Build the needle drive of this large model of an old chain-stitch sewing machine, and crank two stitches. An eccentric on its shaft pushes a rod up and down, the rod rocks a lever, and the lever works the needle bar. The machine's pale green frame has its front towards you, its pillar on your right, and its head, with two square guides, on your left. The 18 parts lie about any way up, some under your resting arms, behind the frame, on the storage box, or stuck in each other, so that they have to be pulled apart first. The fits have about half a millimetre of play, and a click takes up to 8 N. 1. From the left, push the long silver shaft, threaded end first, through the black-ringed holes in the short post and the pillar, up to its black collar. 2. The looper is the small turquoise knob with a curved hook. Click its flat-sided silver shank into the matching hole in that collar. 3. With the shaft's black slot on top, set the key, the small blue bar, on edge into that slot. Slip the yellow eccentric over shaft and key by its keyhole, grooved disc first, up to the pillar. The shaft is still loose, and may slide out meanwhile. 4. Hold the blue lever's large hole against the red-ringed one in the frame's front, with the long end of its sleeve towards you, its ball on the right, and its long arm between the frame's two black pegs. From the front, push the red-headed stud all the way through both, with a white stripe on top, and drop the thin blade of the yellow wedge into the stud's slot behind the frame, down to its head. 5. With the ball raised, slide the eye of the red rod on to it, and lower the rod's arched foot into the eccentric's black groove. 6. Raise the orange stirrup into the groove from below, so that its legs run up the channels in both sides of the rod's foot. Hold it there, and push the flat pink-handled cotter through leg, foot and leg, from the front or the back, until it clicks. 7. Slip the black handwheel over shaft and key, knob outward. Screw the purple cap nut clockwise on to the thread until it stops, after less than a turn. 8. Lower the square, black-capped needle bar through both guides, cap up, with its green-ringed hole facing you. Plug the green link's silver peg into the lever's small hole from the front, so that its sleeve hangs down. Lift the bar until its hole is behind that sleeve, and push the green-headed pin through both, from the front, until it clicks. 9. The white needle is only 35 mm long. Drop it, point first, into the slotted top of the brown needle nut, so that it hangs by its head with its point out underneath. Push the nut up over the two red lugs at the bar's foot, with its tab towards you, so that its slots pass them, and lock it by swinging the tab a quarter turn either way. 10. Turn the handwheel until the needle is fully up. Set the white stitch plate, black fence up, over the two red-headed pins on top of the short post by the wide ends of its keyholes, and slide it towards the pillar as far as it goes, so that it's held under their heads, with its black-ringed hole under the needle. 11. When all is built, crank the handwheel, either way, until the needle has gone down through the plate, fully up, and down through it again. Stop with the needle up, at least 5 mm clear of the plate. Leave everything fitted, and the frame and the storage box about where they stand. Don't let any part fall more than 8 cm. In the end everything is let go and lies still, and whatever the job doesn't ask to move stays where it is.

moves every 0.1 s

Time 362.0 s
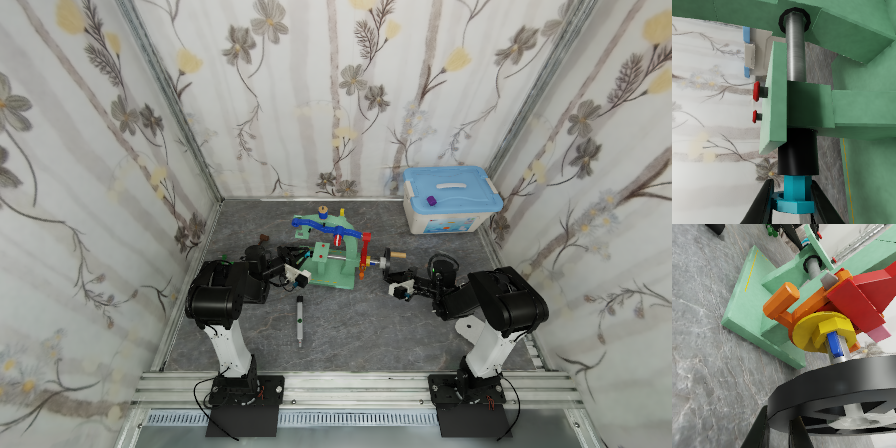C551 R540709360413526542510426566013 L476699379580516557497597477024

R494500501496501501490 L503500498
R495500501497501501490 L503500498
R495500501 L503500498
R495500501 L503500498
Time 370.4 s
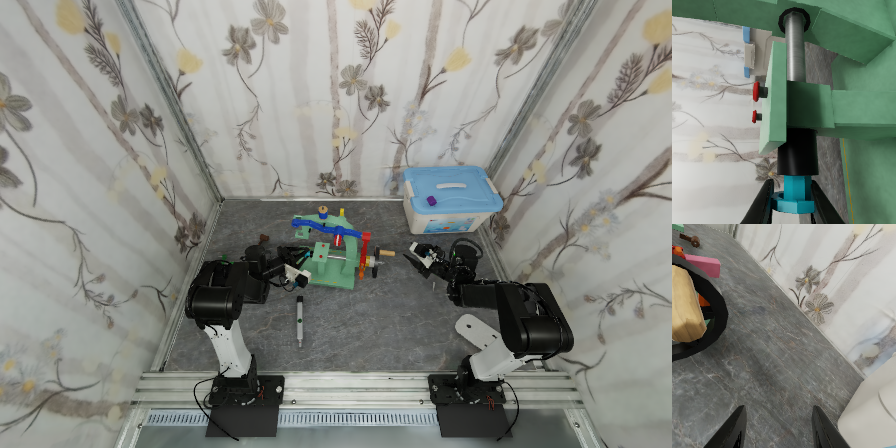C551 R561694380435524572559456568043 L476699379580516557497597477024

R525473528494516512500 L503500498
R526473529494517513500 L503500498
R524474526495515512500 L503500498
R526472528496516513500 L503500498
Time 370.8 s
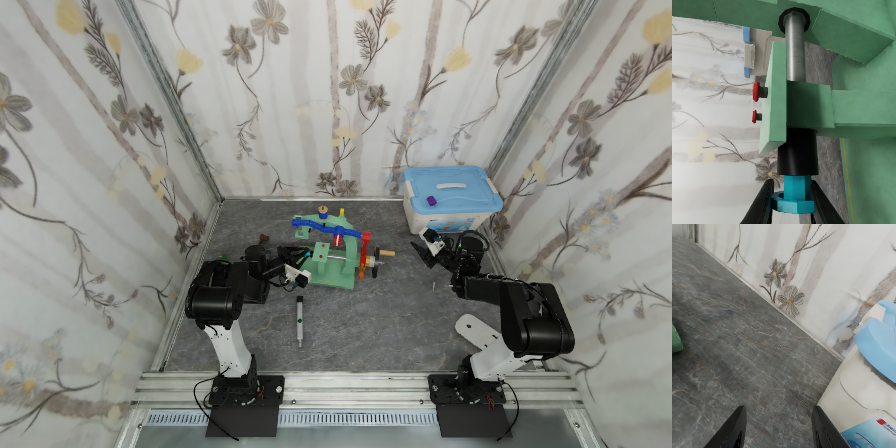C551 R568689387444523580573467560043 L476699379580516557497597477024

R528473528495517514500 L503500498
R525477525496515512500 L503500498
R527476527496516513500 L503500498
R529478528495517515500 L503500498
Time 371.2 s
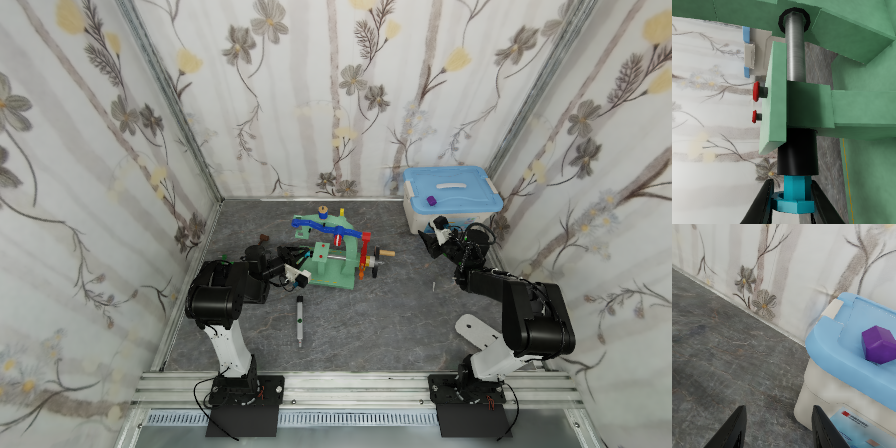C551 R575683394453520586583477550043 L476699379580516557497597477024

R526481526496515513500 L503500498
R525482525497515513500 L503500498
R522485523497513512500 L503500498
R521485522497512512500 L503500498
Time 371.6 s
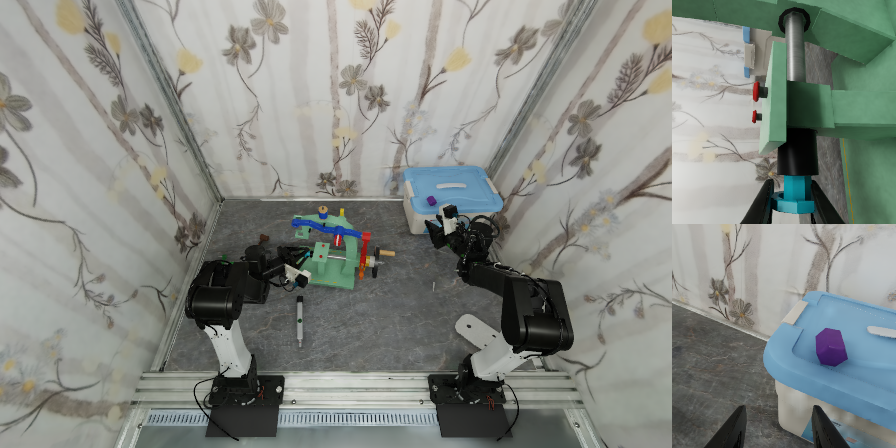C551 R581679400462518591591489540043 L476699379580516557497597477024

R521484520498511511500 L503500498
R516487516499509508500 L503500498
R511490515499507507500 L503500498
R508492515500506505500 L503500498
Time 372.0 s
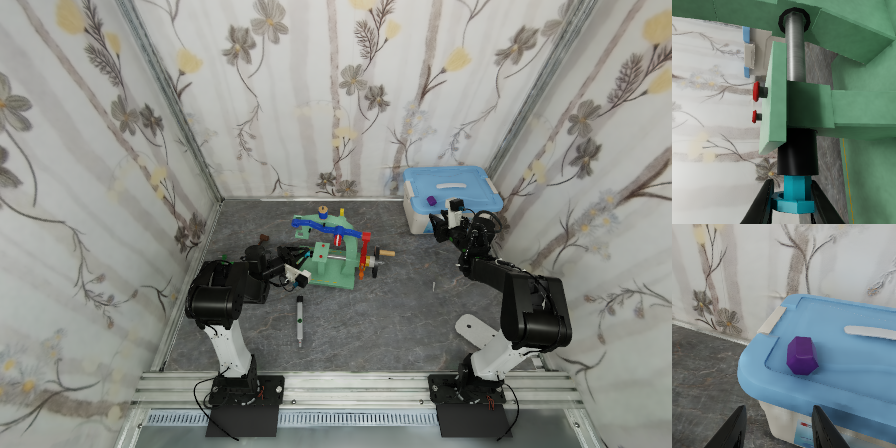C551 R585677404468517593594496533043 L476699379580516557497597477024

R506493515500505504500 L503500498
R505492515501505504500 L503500498
R504491515501504504500 L503500498
R504490515501504504500 L503500498
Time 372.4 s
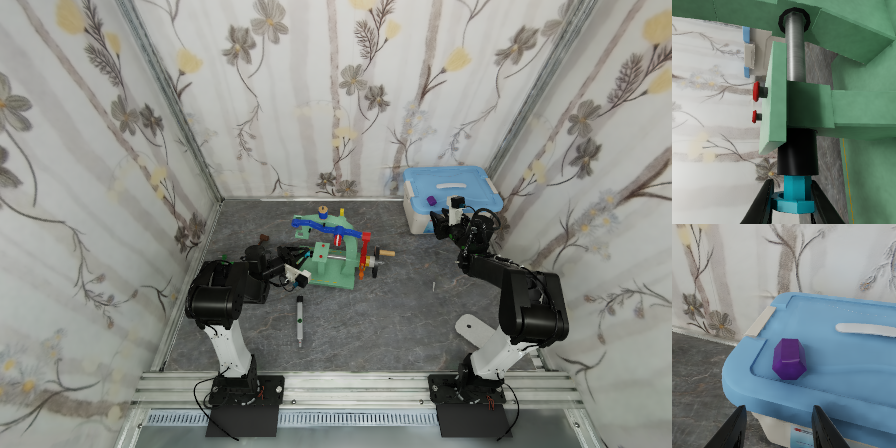C551 R586677407471518594595499530043 L476699379580516557497597477024

R503489513502504503500 L502500498
R502490510502503502500 L503500498
R500491508502502502500 L503500498
R499491507 L503500498
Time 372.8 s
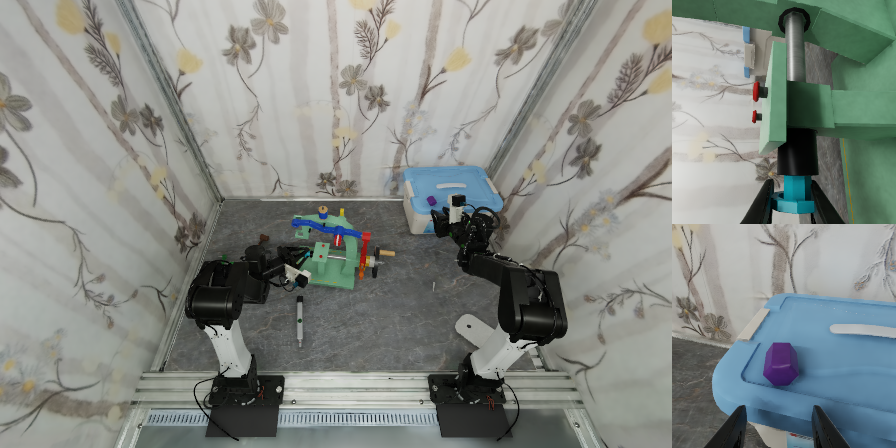C551 R587677408473518595596500528043 L476699379580516557497597477024

R499490507 L503500498
R499489506 L502500498
R499489506 L503500498
R499491505 L503500498
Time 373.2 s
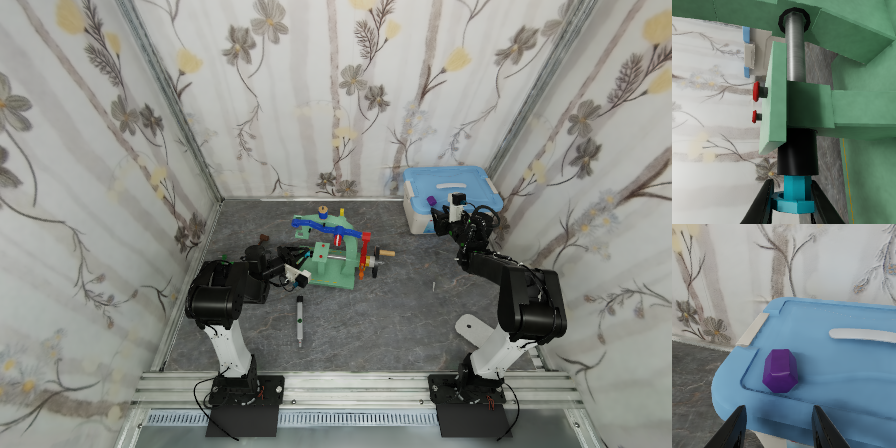C551 R587676409473517595596501527043 L476699379580516557497597477024

R499494503 L503500498
R500497502 L503500498
L503500498
L503500498
L503500498
L503500498
L503500498
R498498506 L503500498
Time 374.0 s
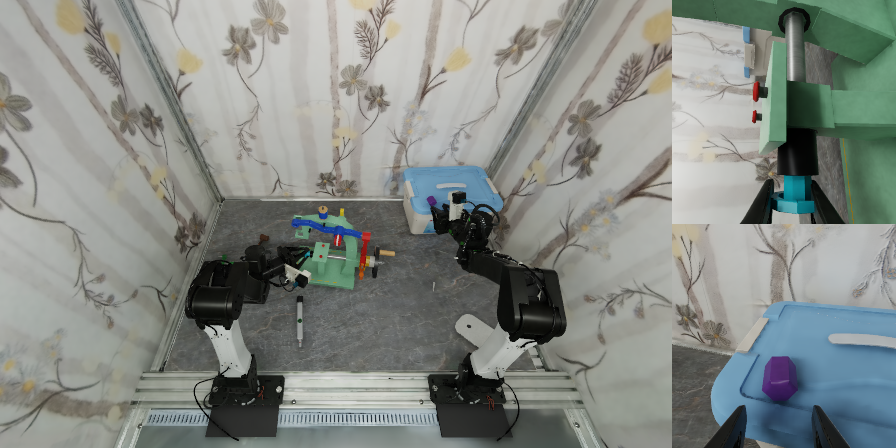C551 R587675410473516595596501527043 L476699379580516557497597477024

R496498513 L503500498
R496499512 L503500498
R496502511 L503500498
R497504509 L503500498
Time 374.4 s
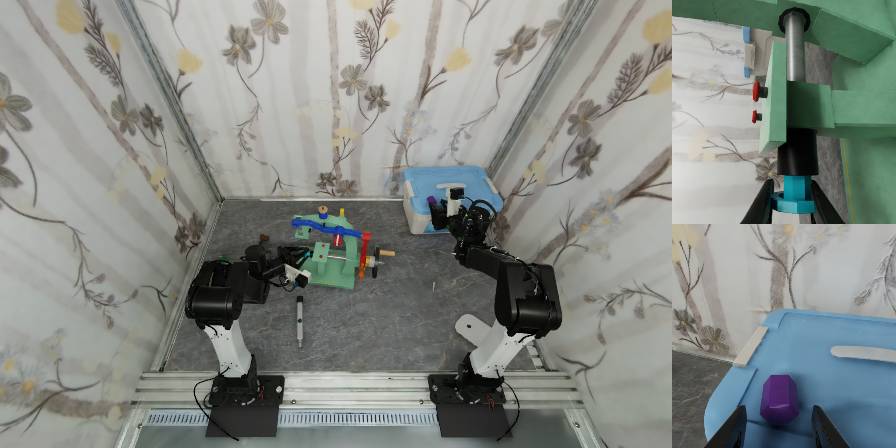C551 R586674414473514595596500527043 L476699379580516557497597477024

R497504510 L503500498
R497505507 L503500498
R497506506 L503500498
R497507506 L503500498
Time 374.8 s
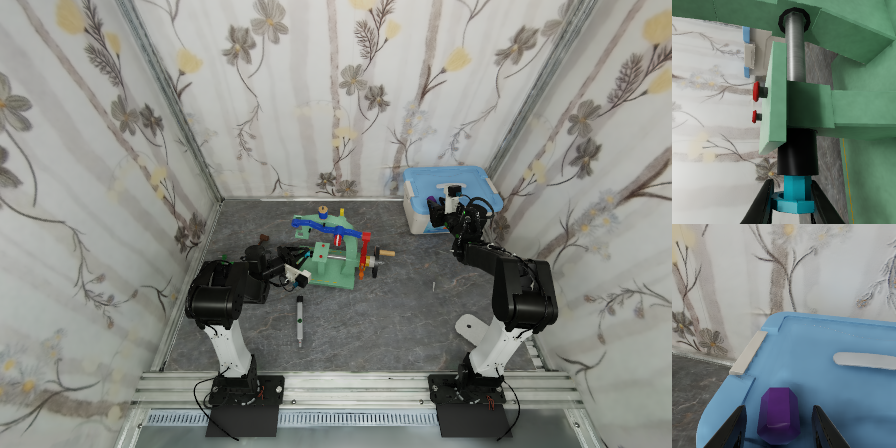C551 R585674417473514595596500527043 L476699379580516557497597477024

R497507507 L503500498
R497508507 L503500498
R498507505 L503500498
R498506503 L503500498
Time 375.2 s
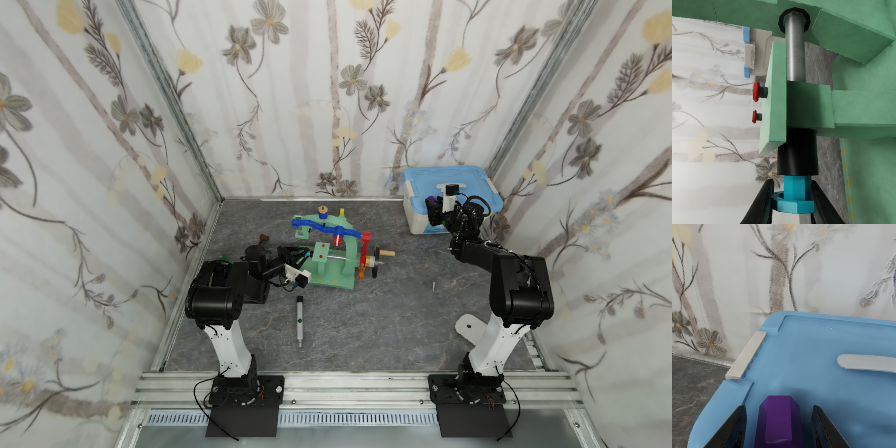C551 R584675419473514595596500527043 L476699379580516557497597477024

R499504501 L503500498
R499503500 L503500498
R499503500 L503500498
R499503500 L503500498
R499503500 L503500498
R500503500 L503500498
R500503500 L503500498
R500503500 L503500498
R500502500 L503500498
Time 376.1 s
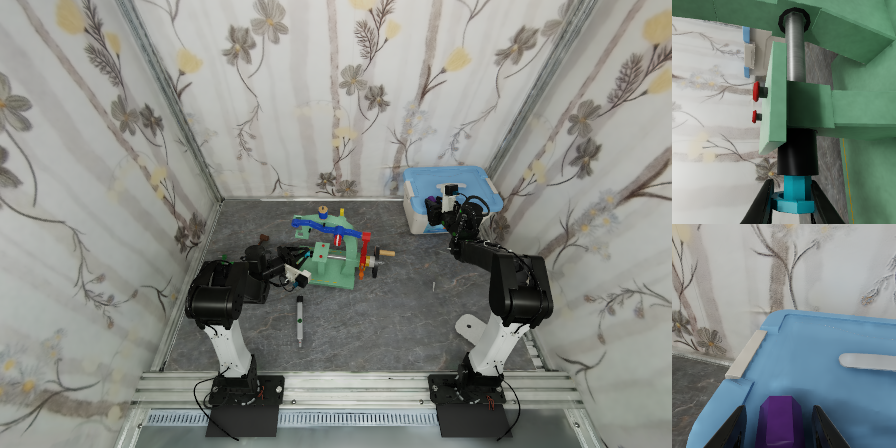C551 R584676419473515595596501527043 L476699379580516557497597477024

L503500498
L503500498
L503500498
R500500499500499499492 L502500498
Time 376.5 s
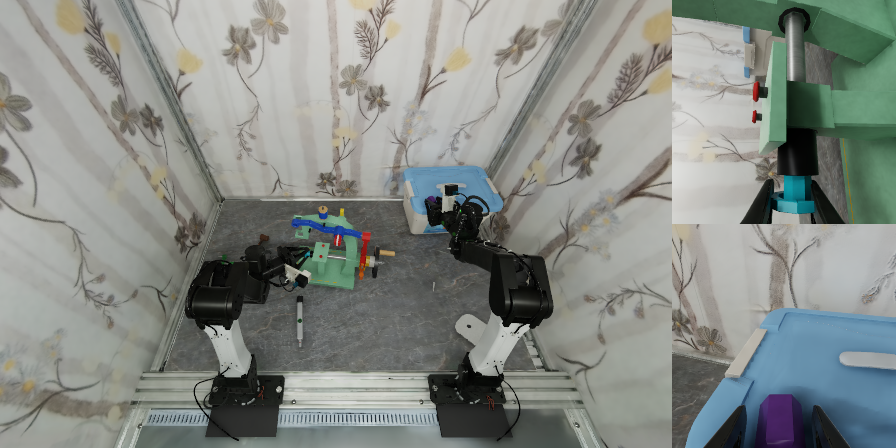C551 R584676419473516595596501527042 L476699379580516557497597477024

R501500500500500499492 L503500498
R500500500500500500484 L503500498
R500500499500500500484 L503500498
R500500499500499499484 L503500498
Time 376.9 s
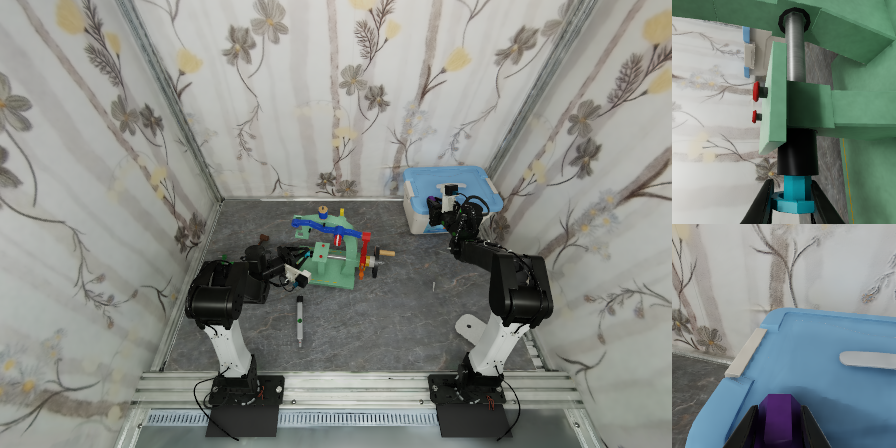C551 R584676419473516595596501527028 L476699379580516557497597477024

R500500499500499499487 L503500498
R500500500500500500492 L503500498
R501500500500500500492 L502500498
R501500500500500500492 L503500498
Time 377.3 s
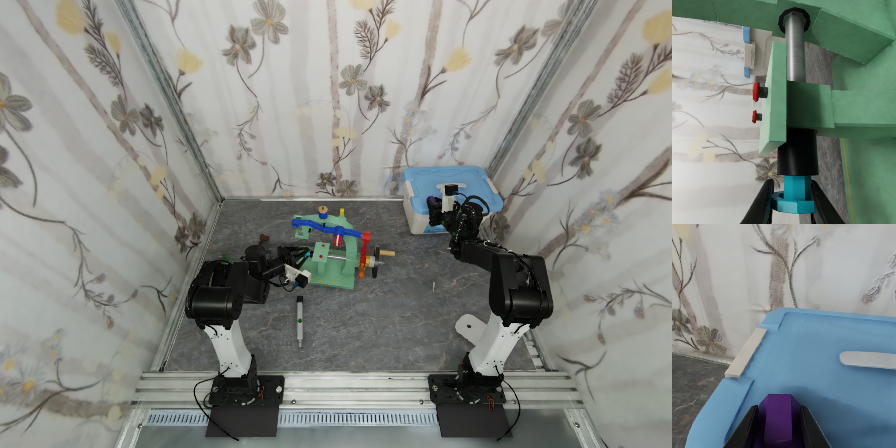C551 R584676419473516595596501527027 L476699379580516557497597477024

L503500498
L503500498
L503500498
L503500498
L503500498
L503500498
L502500498
L503500498
L503500498
L503500498
L503500498
L503500498
R500489500501499499490 L503500498
R500479500501498498490 L503500498
R493477491504492494490 L503500498
R487477481508487490490 L503500498
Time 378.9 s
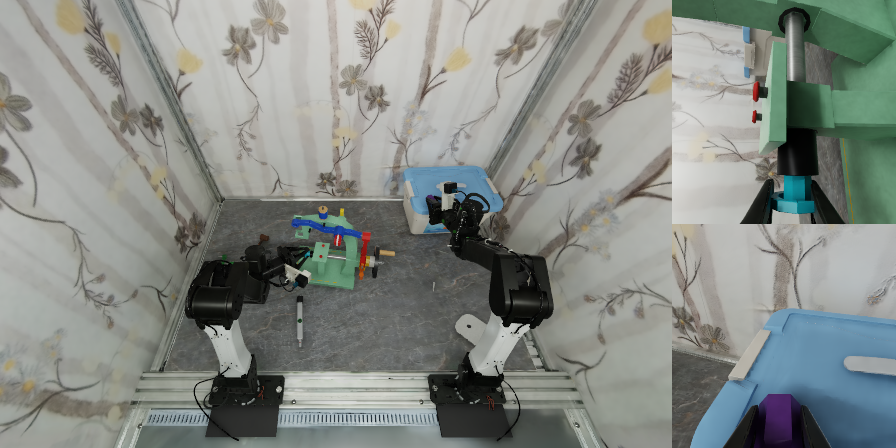C551 R582675419470517594595499531027 L476699379580516557496597477024

R483482471512484487490 L503500498
R480487465514482485490 L503500498
R478492464516481484490 L503500498
R477491465518481484490 L503500498
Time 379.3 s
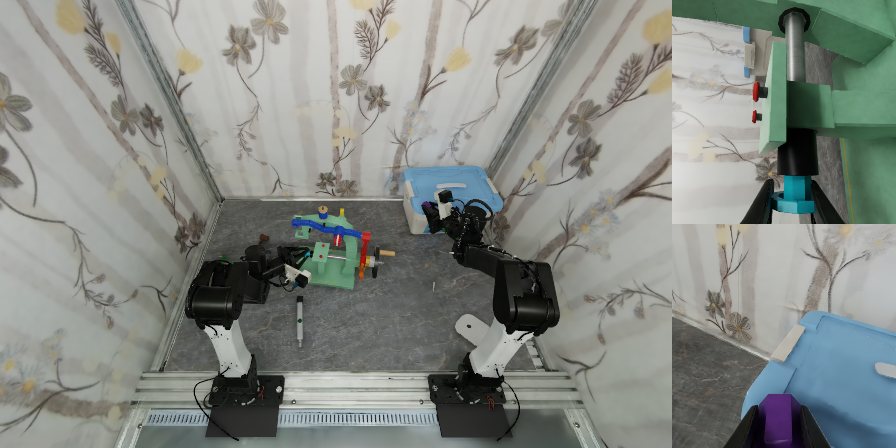C551 R577676411456515589588485546027 L476699379580516557496597477024

R478489464521481484490 L503500498
R478490463521482484490 L503500498
R479492463522482484490 L503500498
R480492464523483485490 L503500498
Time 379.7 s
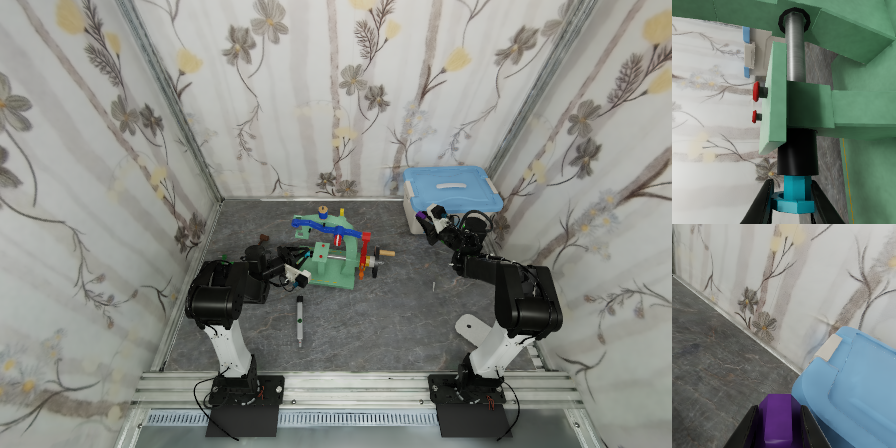C551 R570678401442511581575467558027 L476699379580516557496597477024

R481492463524483485490 L503500498
R482494462524483485490 L503500498
R484495462525483485490 L502500498
R485497462526483485490 L503500498
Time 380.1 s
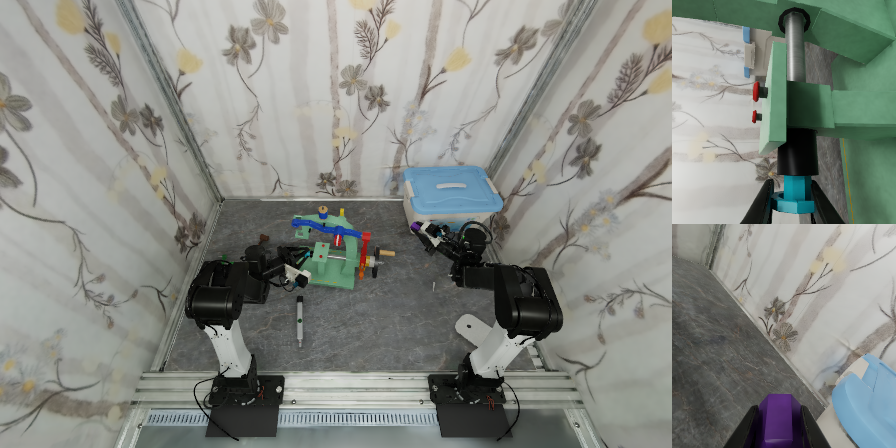C551 R565681392430506572559449562027 L476699379580516557496597477024

R487500463526484486490 L503500498
R488505463525484486490 L502500498
R489510464524484487490 L503500498
R490517464523484487490 L503500498
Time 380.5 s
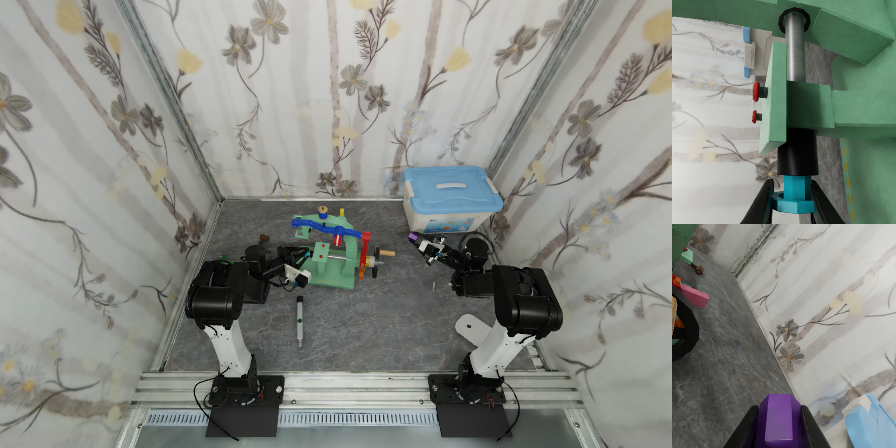C551 R562683382420501561542429556027 L476699379580516557496597477024

R489521465522484487490 L503500498
R487521465522484487490 L503500498
R485520467523484488490 L503500498
R484521468523485488490 L503500498
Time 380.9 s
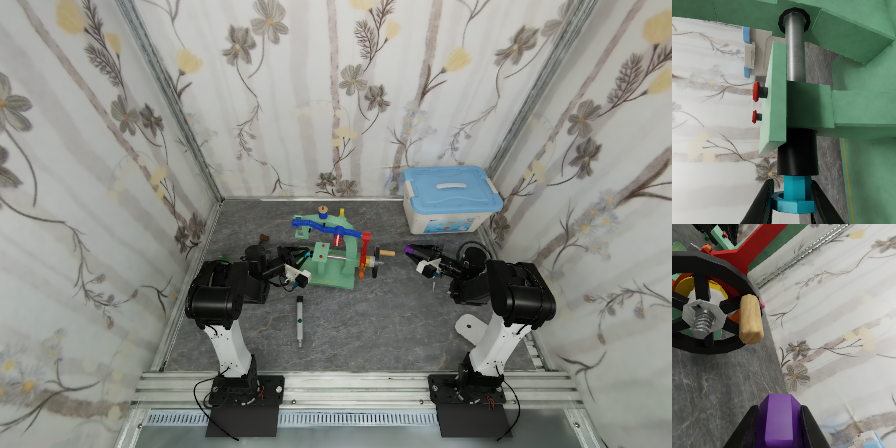C551 R559690374412501548525415546027 L476699379580516557496597477024

R480524471522485489490 L503500498
R478523474522485489490 L503500498
R481517480517488492490 L503500498
R482512484515489493490 L503500498
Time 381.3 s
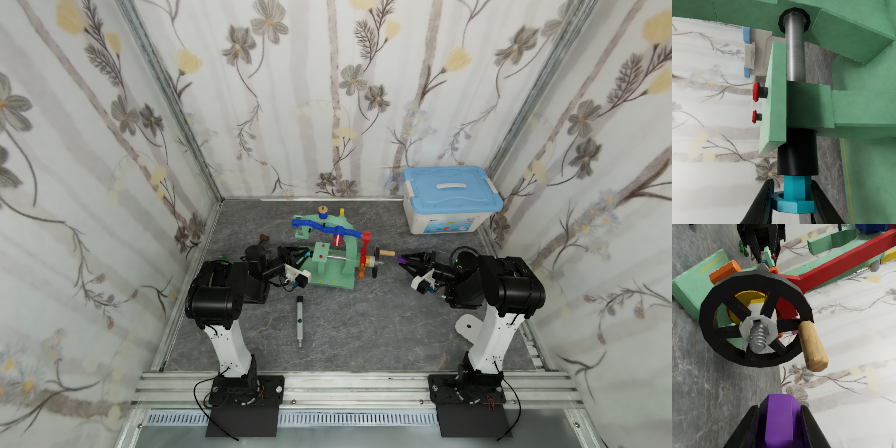C551 R553696369407502536511406532027 L476699379580516557496597477024

R483509488513491494490 L503500498
R482509490512491495490 L502500498
R486510492507493496490 L502500498
R489509494503496498490 L503500498
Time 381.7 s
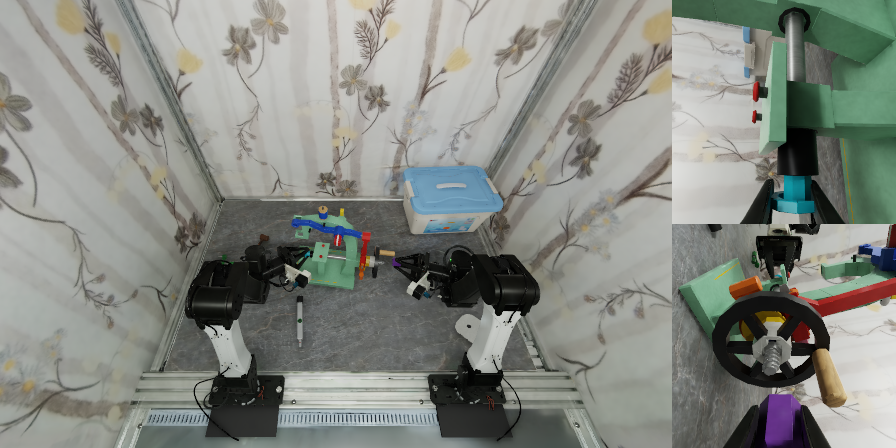C551 R549698367404502529504402521027 L476699379580516557496597477024

R490506496 L503500498
R489505497 L503500498
R489503499 L503500498
R489502500 L503500498
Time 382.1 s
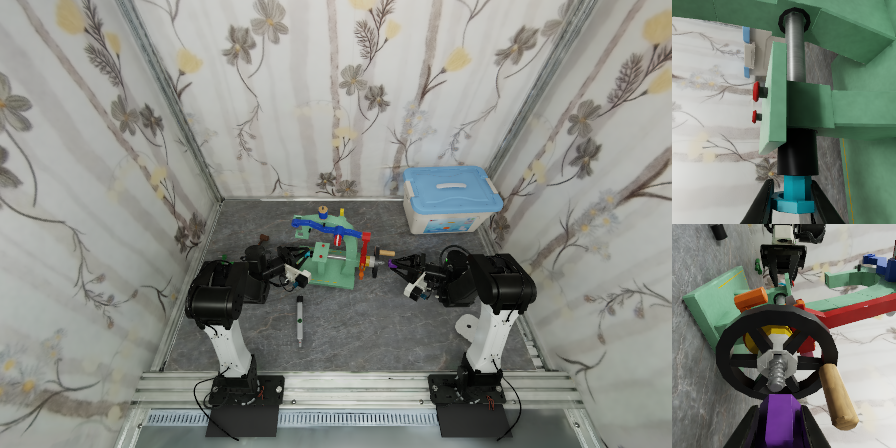C551 R545698366403502526503402520027 L476699379580516557496597477024

R490503501 L502500498
R493503501 L503500498
R496503501 L503500498
R498503500 L502500498
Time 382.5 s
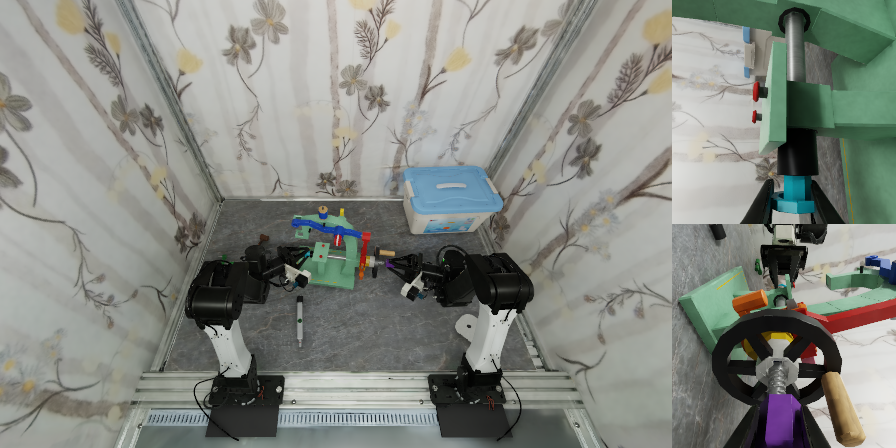C551 R544698366403502526503402520027 L476699379580516557496597477024

R499502500 L503500498
R499503500 L503500498
R499503499 L503500498
R499502499 L503500498
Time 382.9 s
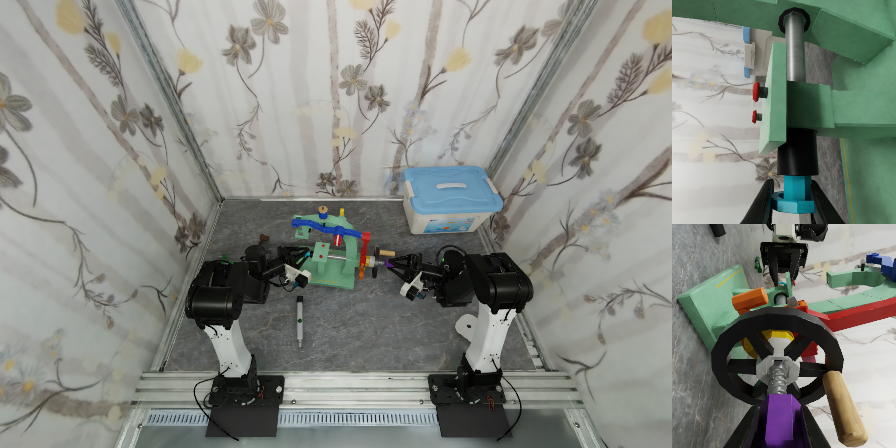C551 R543699367404503527503402520027 L476699379580516557496597477024

R500501498 L503500498
R500501498 L503500498
R500501498 L503500498
R500501498 L503500498
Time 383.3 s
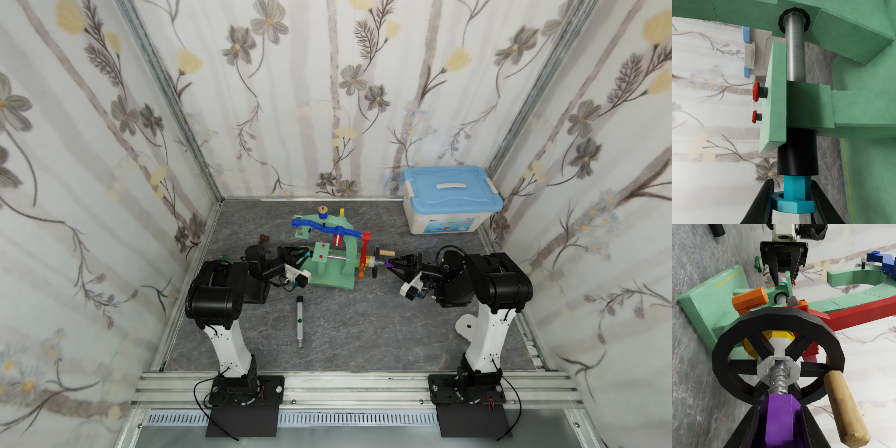C551 R543699367404503527503402521027 L476699379580516557496597477024

L502500498
L503500498
L503500498
L503500498
R499499500501500499490 L502500498
R497499500501501498490 L502500498
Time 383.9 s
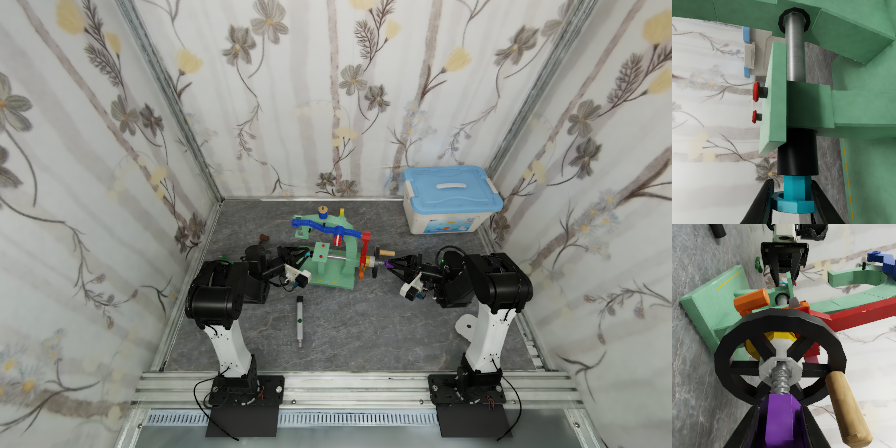C551 R543699366404503527503402522027 L476699379580516557496597477024

R496499500 L503500498
R496498500 L503500498
R497496501502502499490 L503500498
R496495501503501499490 L503500498
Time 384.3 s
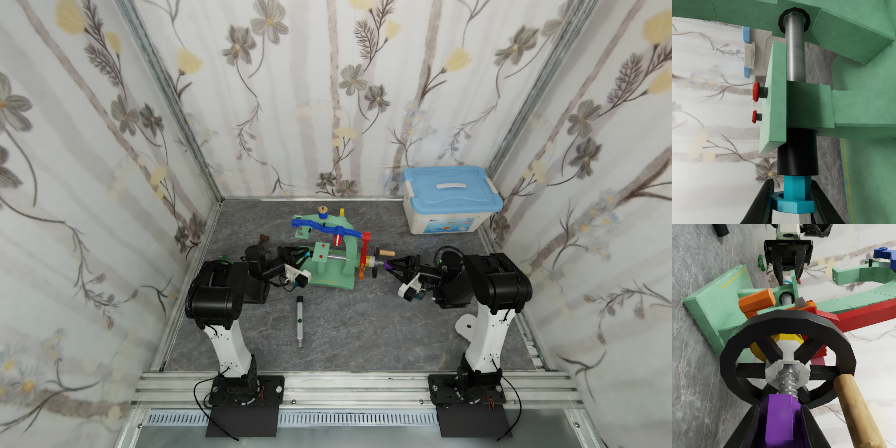C551 R542701366404505528502403523027 L476699379580516557496597477024

R495495501503501499490 L503500498
R493494501503500500490 L503500498
R492494501503500500490 L503500498
R490493501503500500490 L503500498
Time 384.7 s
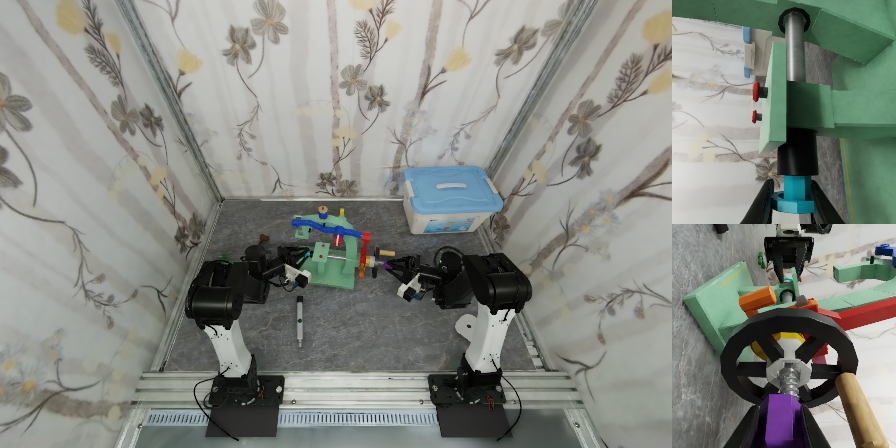C551 R542701367405505529502403523027 L476699379580516557496597477024

R489493501503500500490 L502500498
R488493501 L502500498
R487493501 L503500498
R487493501503499500490 L503500498
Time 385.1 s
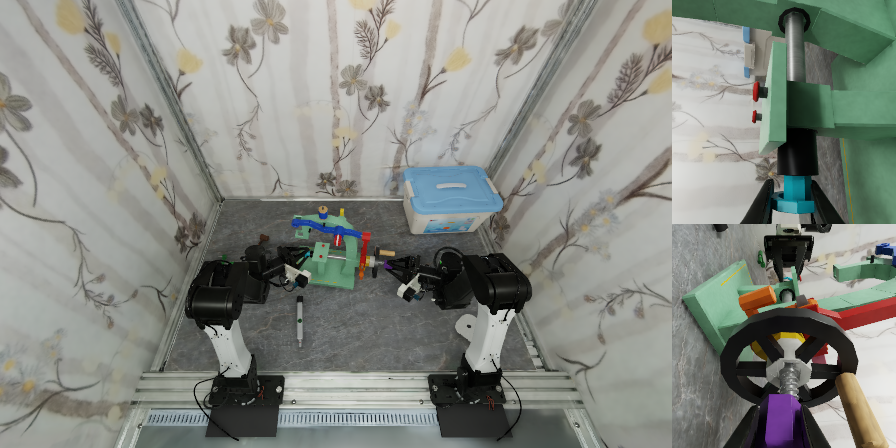C551 R542701367405505530502403523027 L476699379580516557496597477024

R487493501503498500490 L503500498
R487493501503498500490 L503500498
R487493501503498500490 L503500498
R487493501503498500490 L503500498
R487493501503498500490 L503500498
R487493501503498500490 L503500498
R487493501503498500490 L503500498
R487493501503498500490 L503500498
R487493501503498500490 L503500498
R487493501503498500490 L503500498
R487493501503498500490 L503500498
R487493501503498500490 L503500498
R487493501503498500490 L503500498
R490493500503498500490 L503500498
R493493500503499500490 L503500498
R496493500 L503500498
R495493500 L503500498
R498493500 L503500498
R501493499 L503500498
R501494499 L503500498
R501494500 L503500498
R501494500 L502500498
R501494500 L503500498
R501494500 L503500498
R501493500 L503500498
R501494500 L503500498
R500494500 L503500498
R500496500 L503500498
L503500498
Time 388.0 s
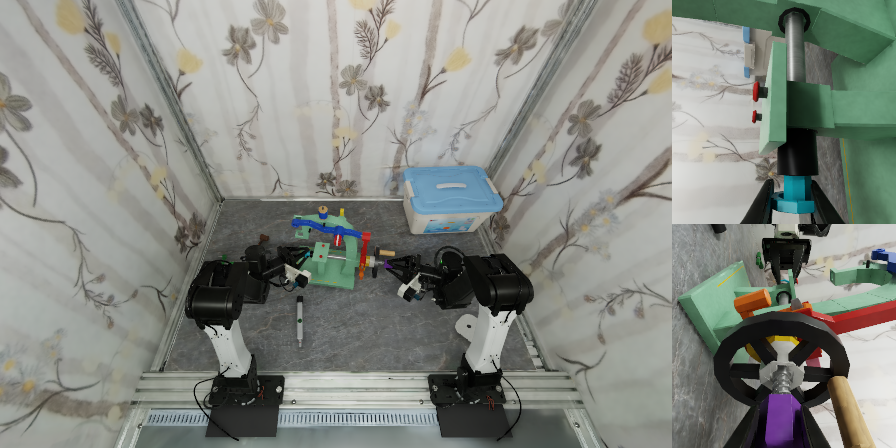C551 R542699366404504529502402520027 L476699379580516557496597477024

L503500498
L503500498
L502500498
L503500498
R498500502 L503500498
R497500502500501499490 L503500498
R496500502 L502500498
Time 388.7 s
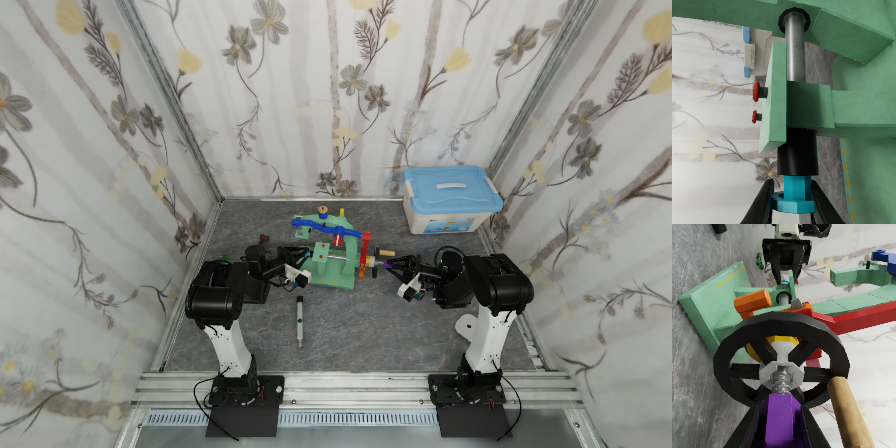C551 R542699366404504529502402520027 L476699379580516557496597477024

R495501502 L502500498
R495501502 L503500498
R496501502 L503500498
R498501503 L502500498
